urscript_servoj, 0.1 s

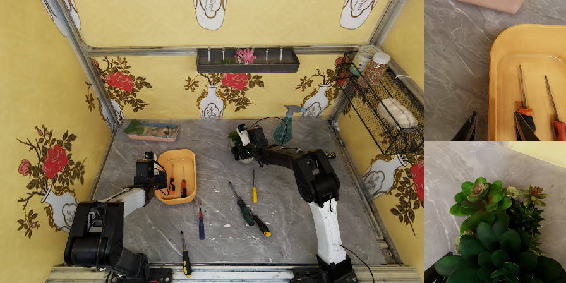R joints 23 132 89 0 -3 -2, 545 -70 25, 65 32 -69, 44 -90 0, 92. L joints -2 87 35 6 0 -10, 372 294 53, 70 -2 -72, 9 -99 11, 42. Camera -124 54 882, 64 1 -77, 0 -100 -2
servoj([0.3989, 2.2978, 1.5491, -0.0040, -0.0580, -0.0282]) # right
rq_move(0) # right
servoj([-0.0308, 1.5165, 0.6086, 0.1056, -0.0046, -0.1694]) # left
rq_move(138) # left

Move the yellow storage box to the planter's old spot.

servoj([0.4010, 2.2995, 1.5458, 0.0001, -0.0488, -0.0230]) # right
servoj([-0.0319, 1.5156, 0.6088, 0.1016, -0.0076, -0.1689]) # left
rq_move(137) # left
